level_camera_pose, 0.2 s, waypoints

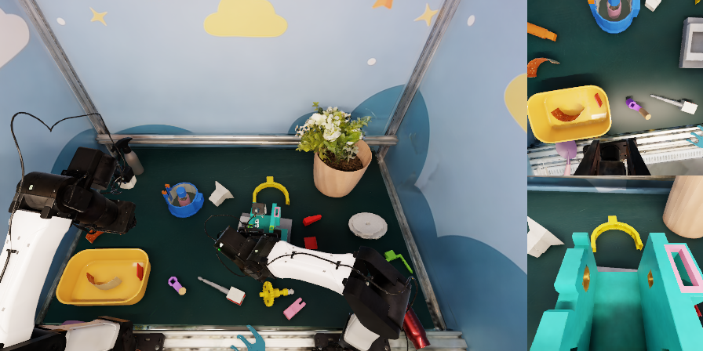R 0 760 406, 14 59 80, 99 -8 -11, 74. L -330 601 342, 4 95 31, 99 0 -13, 25. Camera 898, 0 77 63, 100 0 0
R500690351514559580599492489074 L417650336504595531599500487025

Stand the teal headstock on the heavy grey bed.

R498686354514550585599500484033 L417650335504595531599500487026
